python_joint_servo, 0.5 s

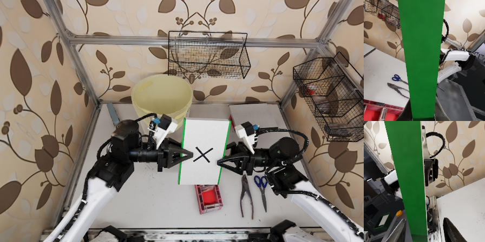R joints 23 60 43 29 -68 42, 193 -54 371, -2 100 8, 85 6 -53, 48. L joints -26 63 63 -14 63 -16, 195 42 399, 1 -99 -10, -88 -6 48, 16. Camera -91 80 921, 61 -3 -79, -3 -100 2
right.servo_j([0.401, 1.048, 0.742, 0.498, -1.186, 0.733])
right.gripper.move(0.048)
left.servo_j([-0.461, 1.092, 1.108, -0.250, 1.091, -0.283])
left.gripper.move(0.016)

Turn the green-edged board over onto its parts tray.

right.servo_j([0.405, 1.042, 0.764, 0.518, -1.166, 0.711])
right.gripper.move(0.047)
left.gripper.move(0.000)
